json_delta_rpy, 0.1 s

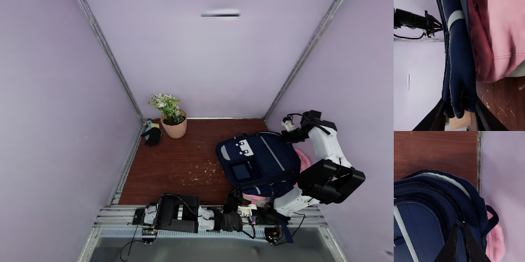R 370 -463 202, 39 -6 -92, -1 -100 6, 8. L 118 -147 120, 87 -49 -8, -7 5 -100, 37. Camera -51 61 790, 64 1 -77, 0 -100 -1

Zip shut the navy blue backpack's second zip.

{"right": {"position": {"x": 8.6, "y": 10.3, "z": -0.8}, "rotation": {"roll": -0.1, "pitch": 0.5, "yaw": 4.8}, "grip": 0.00}, "left": {"grip": 0.00}}
